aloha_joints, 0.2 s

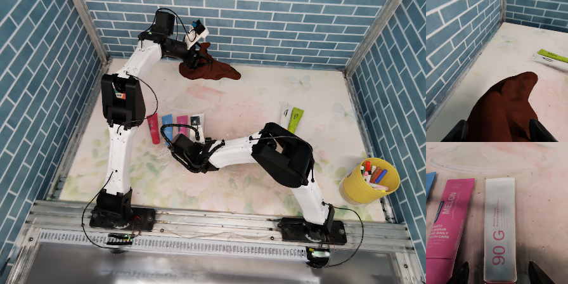R joints 66 124 75 -8 44 44, 297 88 29, 78 8 -62, 13 -99 5, 57. L joints -9 139 132 -38 52 37, 563 75 201, 29 -85 -44, -94 -34 2, 58. Camera -180 18 830, 51 2 -86, 6 -100 2
[-0.162, 2.425, 2.298, -0.669, 0.910, 0.652, 0.62, 1.151, 2.167, 1.306, -0.146, 0.766, 0.768, 0.61]

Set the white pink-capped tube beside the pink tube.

[-0.162, 2.425, 2.298, -0.669, 0.910, 0.652, 0.34, 1.147, 2.026, 1.378, -0.324, 0.769, 0.765, 0.62]
